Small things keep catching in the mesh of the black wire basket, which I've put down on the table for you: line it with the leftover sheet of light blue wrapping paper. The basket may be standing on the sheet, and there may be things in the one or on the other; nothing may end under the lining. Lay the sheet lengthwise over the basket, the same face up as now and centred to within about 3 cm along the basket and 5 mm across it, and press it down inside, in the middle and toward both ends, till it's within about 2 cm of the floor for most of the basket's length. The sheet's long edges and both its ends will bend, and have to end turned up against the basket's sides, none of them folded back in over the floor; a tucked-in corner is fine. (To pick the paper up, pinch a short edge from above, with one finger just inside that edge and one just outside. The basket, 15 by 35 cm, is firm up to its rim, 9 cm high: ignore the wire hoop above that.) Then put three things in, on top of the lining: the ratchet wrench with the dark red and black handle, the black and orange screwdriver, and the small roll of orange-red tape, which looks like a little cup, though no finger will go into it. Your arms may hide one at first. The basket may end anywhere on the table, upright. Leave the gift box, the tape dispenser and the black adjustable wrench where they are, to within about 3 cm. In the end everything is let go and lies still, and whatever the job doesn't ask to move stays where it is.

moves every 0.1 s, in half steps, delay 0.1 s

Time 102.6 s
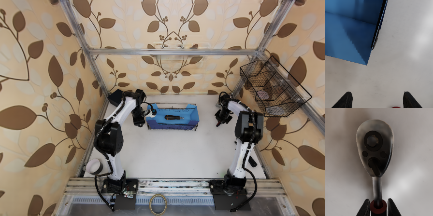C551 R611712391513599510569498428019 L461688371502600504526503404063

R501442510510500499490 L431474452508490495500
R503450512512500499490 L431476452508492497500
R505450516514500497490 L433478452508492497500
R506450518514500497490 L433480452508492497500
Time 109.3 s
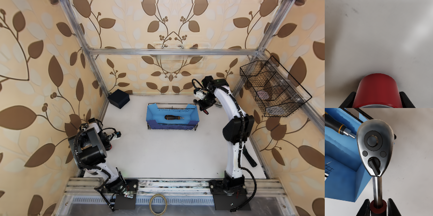C551 R565675392489598516580499559019 L407716342500600499551499414048

R424494485505440508490 L500420498
R424504485503440508490 L499410506
R423504489505440508490 L498428504
R421504491507442509490 L502450500
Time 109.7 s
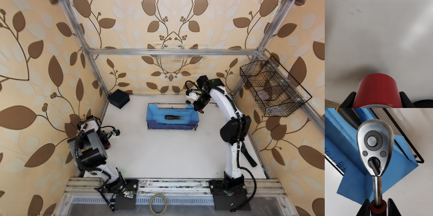C551 R554675391483597515561499579019 L407708342500600498551499414048

R421502493509442509490 L504466498
R421500493511442511490 L500470502
R421500495513442511490 L499470506506500501490
R423500493515442513490 L497470508506500501490
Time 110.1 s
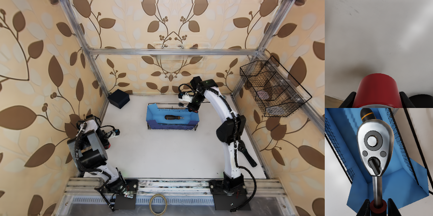C551 R544676390477596514537496593020 L408708341501600496551496414048

R427504494515442511490 L497472508508500501490
R431510494513442511490 L499480506506500501490
R439532493505452508490 L502492502
R445550493498462504490
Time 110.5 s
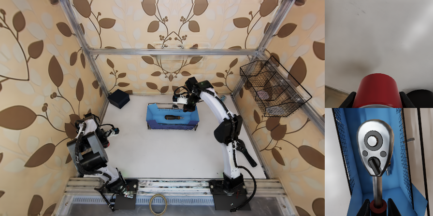C551 R535677391470595514513490599020 L407704342499600499551500414048

R459568492488476501490
R471578489482486498490
R481586488480492496490
R487586487479494494490
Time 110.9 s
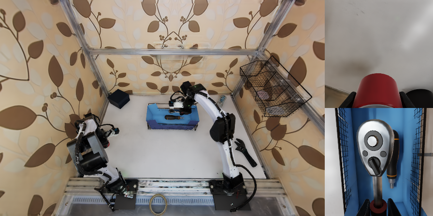C551 R532690391473596505504496600020 L407704342500600499551499414048

R487584485479494494490
R488584483479496494490
R490564483484496495490
R491552485488496497490
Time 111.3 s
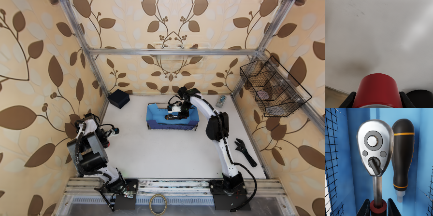C551 R531703391476597497504504600020 L407704342500600499551499414048

R493542485488496497490
R492544483488498497490
R494548480486498497490
R494530480490498497490
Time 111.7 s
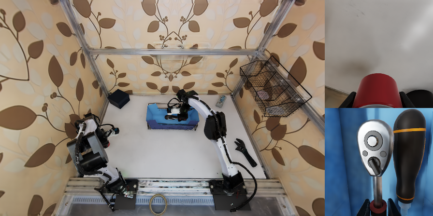C551 R531709392477597495504506600020 L407704342500600499551499414048

R494524480490498499490
R496522478490498499490
R496528478490498497490
R496532476488498497490
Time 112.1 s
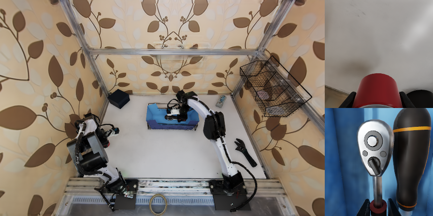C551 R530710392477597495504506600020 L407704342500600500551500414048

R498536476486498495490
R498536474486498495490
R498528476488498497490
R496512478492498499490
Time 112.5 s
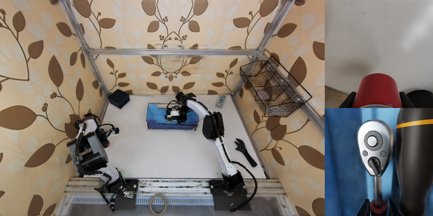C551 R531715392479597492504509600020 L407704342500600500551500414048

R496504480494498499490
R496504478492498499490
R498504476492498499490
R498504476492498499490
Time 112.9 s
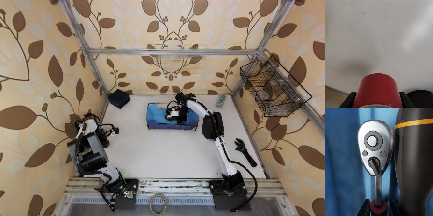C551 R530715392478597492504508600020 L407704342500600500551500414048

R498504476492498499490
R498498482494498499490
R499494490
R499494490
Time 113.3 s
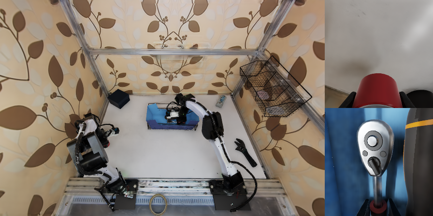C551 R530717390479597490503511599020 L407704342500600500551500414048

R501494490
R501494492
R499494492
R499494494
R498494500
R497494510
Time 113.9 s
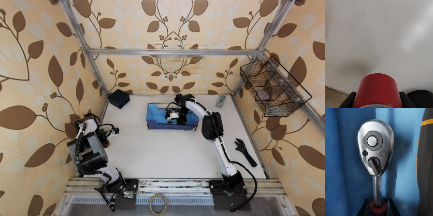C551 R531716387481597486502515599020 L407704342500600500551500414048

R497494514506500503490
R497496514506500503490
R497496514506500503490
R497496512504500504490
R499496510
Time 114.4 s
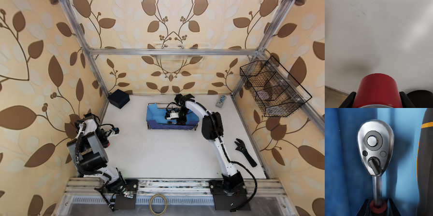C551 R530716388480597487502514599020 L407704342500600500551500414048

R501498508
R502502504
hold
hold
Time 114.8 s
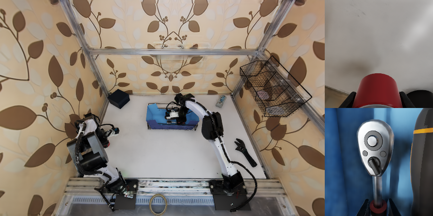C551 R529715389479597488501512599020 L407704342500600500551500414048

R500502500500502500514 L519488512500504500490
R500504500500502500513 L538478525500508500490
R502502500500502500511 L557466535500510500490
R504504498 L566460538500510500490
R504474496502502500500 L567458534498508498490
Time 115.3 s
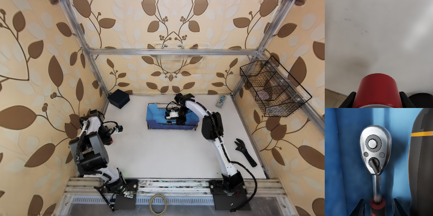C551 R529715389478597489501511599031 L415701348499600501544501410048

R504444496506502501500 L567460530496506498490
R506444495506502501500 L543472514
R504420496510500505500 L537478509494500499490
R505410493513500507500 L535480507494500499490
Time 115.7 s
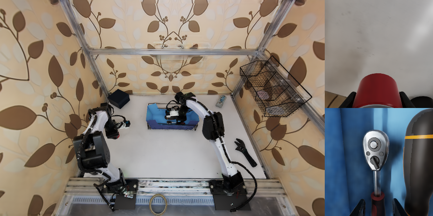C551 R529709390476597493501508600031 L424696354499600501538501408048

R505402491513500507500 L539474515496502498490
R505426491509502505500 L531478511
R505428491510500505500 L531478511498500500490
R505424493513500507500 L535478511496502500490
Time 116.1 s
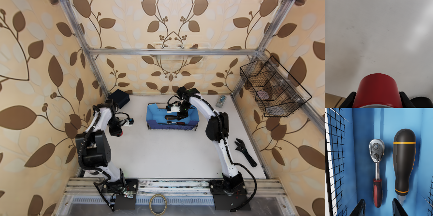C551 R529697390473596500501501600031 L430692357500600501535501406048

R506408495517500511500 L540474519498504500490
R506420495515500509500 L531480513
R518422496514502505500 L535476515498502500490
R530428497514502499500 L544472518496504500490
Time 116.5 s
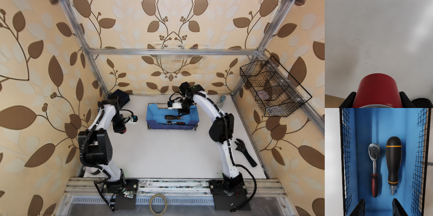C551 R529684390468594508502492600031 L436689360500600501532501405048

R530444497512502497500 L538474519
R550452502511502491500 L546470520496506500490
R571462504511502485500 L550468520496506500490
R591476504506504479500 L559462529496508500490
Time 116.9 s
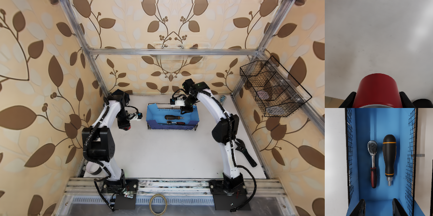C551 R535678390469594511503490599031 L443685366500600501527501404048

R601484503504504478500 L565460530496508500490
R602490501502502476500 L565462528498508500490
R600494497502500476500 L565464526500508500490
R598496493502498476500 L565470526504508500490
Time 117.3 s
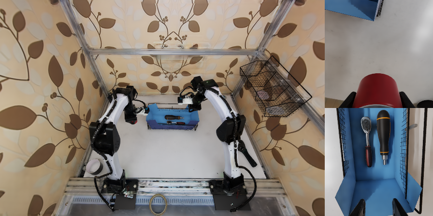C551 R549676392476596513506488599031 L455679374500600503519503402048

R598496493502498478500 L567474530508508497490
R598492495502498478500 L567482532508508497490
R600492497504498478500 L568488538508508497490
R598494495502498478500 L570492542510510497490
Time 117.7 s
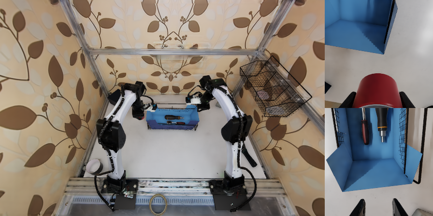C551 R564675392483598514506487599031 L467676380502600509512508401048

R598496493502498480500 L572496544510510495490
R596494495502498480500 L572496544512510495490
R598496495502498480500 L572494546514510495490
R596494497502496480500 L572496546515510493490
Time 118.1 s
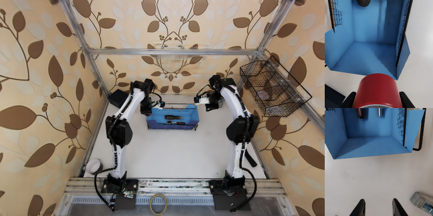C551 R578674393490598516507485599031 L479676387504599514505514401048

R596496495502496482500 L573498548519510492490
R596494495502496482500 L564518544515508493490
R596494493502496482500 L558536545512508495490
R590492496502496482500 L539558537502504498490
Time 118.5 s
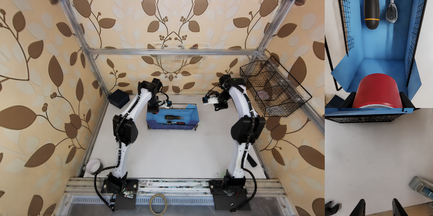C551 R593674393495598517507484598031 L489679392507598518499518402048

R584492498503494484500 L523572528494500503490
R556494499501494486500 L512578519490500505490
R532494499501494488500 L507578513488498505490
R514496499501496490500 L505578512486498505490
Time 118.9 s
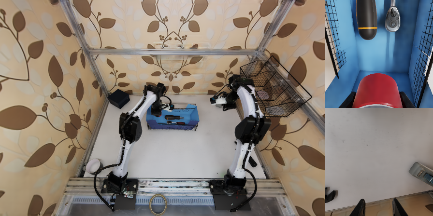C551 R604673393498598518506482598031 L492693394504599510497510401048

R506498499499496492500 L503576508486498505490
R506498499499498492500 L505552508492498503490
R506498499499498492500 L505542506494498503490
R504498500499498494500 L505532508498498500490
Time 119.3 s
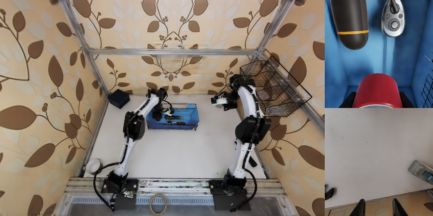C551 R604673393500598518505482598031 L492704394501600503497503400048

L505536508498498500490
L503538506496498502490
L502528502
L500526502
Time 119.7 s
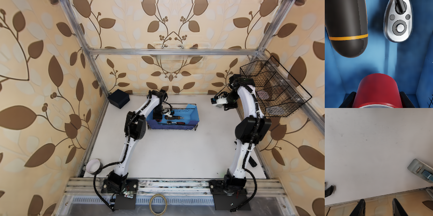C551 R604673393502598518503482598031 L492710394499600500497500400048

L500518504
L502516504
L500522502
L500524500
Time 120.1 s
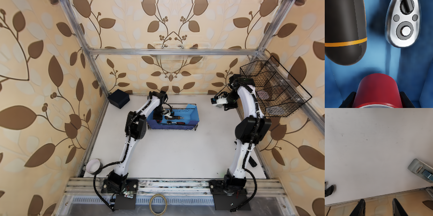C551 R604673393502598518503482598031 L492712395500600500497500400048

L500524500
L500520500
L500514500
L500506502
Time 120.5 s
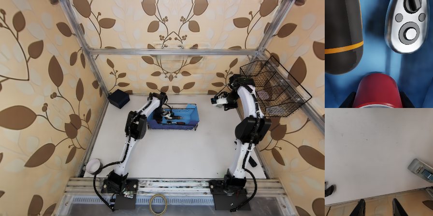C551 R604673393502598518503482598031 L492714395500600501497501400048

L498506500
L498506498
L498506498
L498508498
L498506498
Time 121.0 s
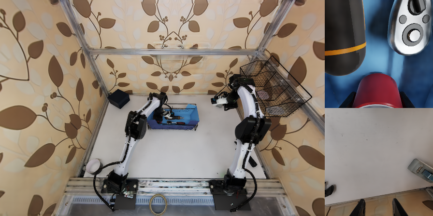C551 R604673393502598518503482598031 L492715395500600501497501400048

L498504498
hold
hold
hold
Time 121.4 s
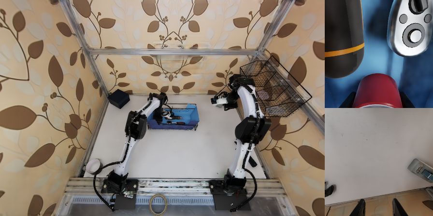C551 R604673393502598518503482598031 L492715395500600501498501400048

hold
L498500500498500500515
L498500500498500500515
L500498500498500500512
hold
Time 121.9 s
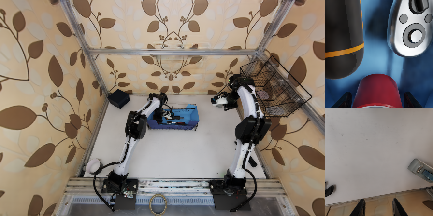C551 R604673393502598518503482598031 L492716395499600500498500400062

L502468500502502500500
L502440502506502497500
L502402502514500495500
L500370500519500490500
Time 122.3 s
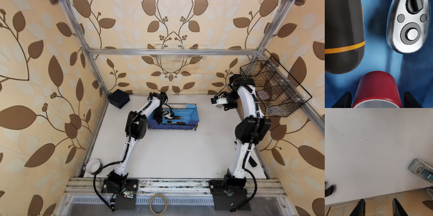C551 R604673393502598518503482598031 L492713395499600500498500400062

L500338502529500487500
L501354506529500487500
L503346508533500485500
L495360507531500485500
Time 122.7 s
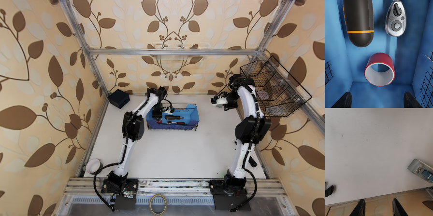C551 R604673393501598518503482598031 L492696395504599510498510401062

L486362505531500487500
L470368505529502489500
L454378504528502494500
L440396507524500496500
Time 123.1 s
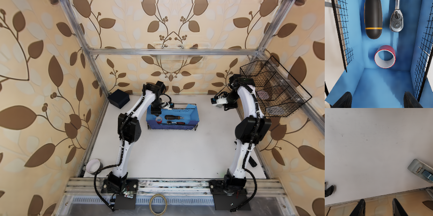C551 R604673393501598518503482598031 L490682395508598519498519402062

L434412506518500496500
L452434504514502499500
L474448500512504499500
L492452501514504497500
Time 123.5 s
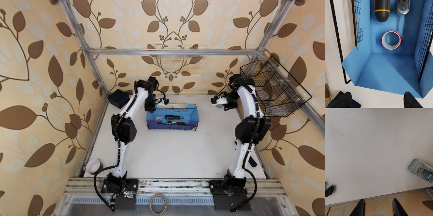C551 R604673393501598518503482598031 L482677395507598521500521402062

L498452500514504497500
L500452502514504497500
L500452502514504497500
L500456502514502497500
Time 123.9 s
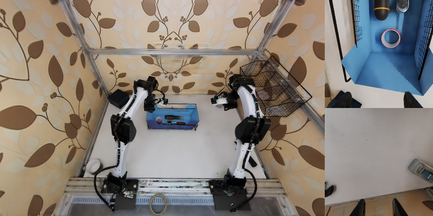C551 R604673393501598518503482598031 L482675395507597522499522403062

L500468502510502497500
L500484502506500497500
L501502506
L503510506
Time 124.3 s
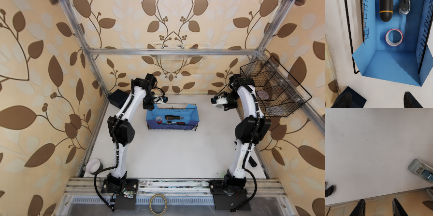C551 R604673393501598518503482598031 L482670395509596527498527404062

L501510506
L502510504
L500510504
L500512502
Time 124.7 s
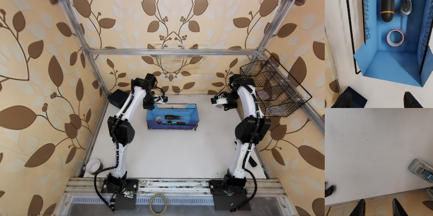C551 R604673393501598518503482598031 L482669396509596528499528404062

L500512500
L500512500
L500512498
L500510498
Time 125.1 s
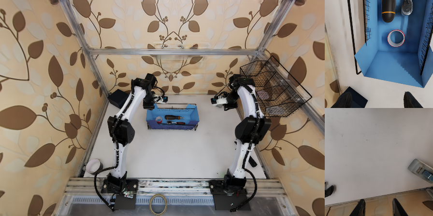C551 R604673393501598518503482598031 L482670396510596528499528404062

L500508498
L500506500
L500506500
L500506500
L500506500
L500506500
L500504500
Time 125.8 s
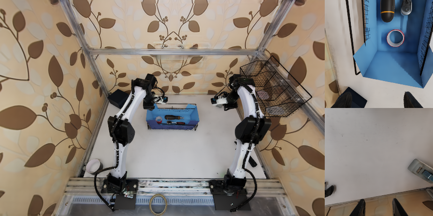C551 R604673393501598518503482598031 L482670396509596527499527404062

hold
hold
hold
hold
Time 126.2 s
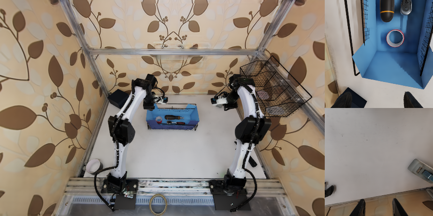C551 R604673393501598518503482598031 L482671396509596527498527404062

hold
hold
hold
hold
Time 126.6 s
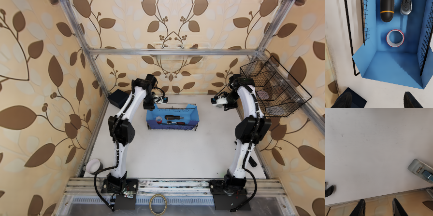C551 R604673393501598518503482598031 L482671396509596527498527404062

done
